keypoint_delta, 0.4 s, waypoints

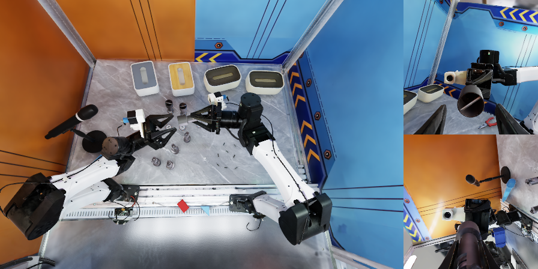R 4 535 250, -99 11 8, 9 97 -20, 24. L -75 539 228, 87 -36 34, 24 -30 -92, 60. Camera 849, 5 94 33, 100 -5 0

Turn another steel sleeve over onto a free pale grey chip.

R500501499502512499500489503 L505499502499501505503498494
